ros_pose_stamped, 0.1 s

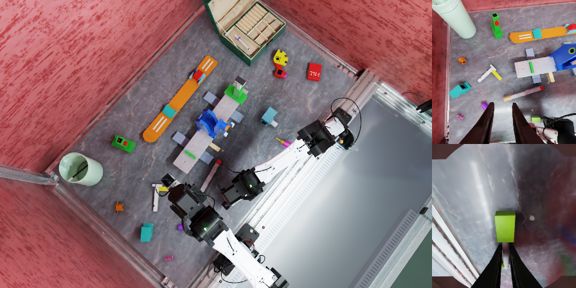R 123 103 16, 0 0 -100, 99 -11 0, 9. L 276 276 227, 55 -5 -83, -10 -99 0, 26. Camera 149 255 1323, 13 -16 -98, -77 -64 0
right_pose: {position: {x: 0.1231, y: 0.1034, z: 0.0164}, orientation: {x: 0.746, y: 0.666, z: -0.001, w: 0.002}}
right_gripper: {position: 0.0093}
left_pose: {position: {x: 0.2758, y: 0.2759, z: 0.2265}, orientation: {x: 0.956, y: -0.050, z: 0.288, w: 0.013}}
left_gripper: {position: 0.0264}

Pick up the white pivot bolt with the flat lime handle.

right_pose: {position: {x: 0.1284, y: 0.1018, z: 0.0446}, orientation: {x: 0.748, y: 0.664, z: 0.006, w: 0.005}}
right_gripper: {position: 0.0000}
left_pose: {position: {x: 0.2756, y: 0.2760, z: 0.2264}, orientation: {x: 0.956, y: -0.050, z: 0.288, w: 0.013}}
